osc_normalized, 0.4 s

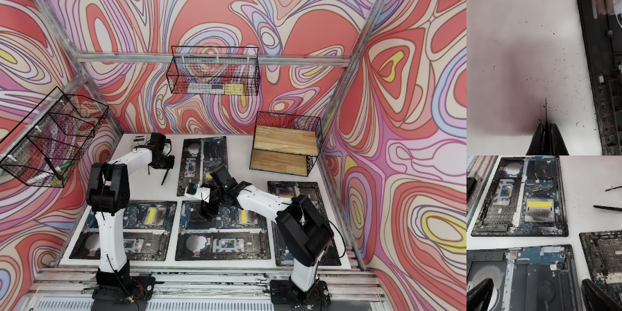R 264 75 112, -1 79 -61, 100 0 -2, 93. L 525 264 19, 42 -4 -91, -8 -100 0, 4. Camera -85 -71 846, 64 1 -77, 2 -100 1

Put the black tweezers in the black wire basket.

[0.000, 0.000, 0.000, 0.000, 0.000, 0.000, -1.00, 0.003, 0.053, 0.117, 0.008, -0.064, 0.046, 1.00]
